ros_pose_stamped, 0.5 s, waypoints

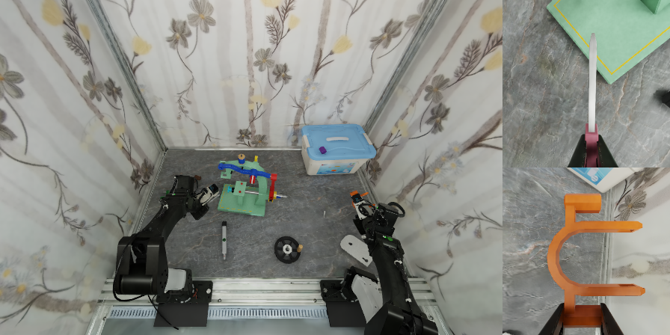R 253 -412 124, 71 -31 -63, 14 -82 56, 30. L 311 267 87, 41 -21 -89, -73 -66 -18, 9. Camera -126 60 897, 63 0 -78, 0 -100 0
right_pose: {position: {x: 0.2532, y: -0.4118, z: 0.1241}, orientation: {x: 0.886, y: 0.174, z: 0.353, w: 0.246}}
right_gripper: {position: 0.0301}
left_pose: {position: {x: 0.3110, y: 0.2675, z: 0.0873}, orientation: {x: 0.878, y: -0.415, z: 0.237, w: 0.009}}
left_gripper: {position: 0.0092}

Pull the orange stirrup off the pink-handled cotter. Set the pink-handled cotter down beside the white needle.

right_pose: {position: {x: 0.2591, y: -0.4078, z: 0.1521}, orientation: {x: 0.839, y: 0.251, z: 0.385, w: 0.291}}
right_gripper: {position: 0.0159}
left_pose: {position: {x: 0.2841, y: 0.1989, z: 0.0980}, orientation: {x: 0.815, y: -0.507, z: 0.278, w: -0.008}}
left_gripper: {position: 0.0000}
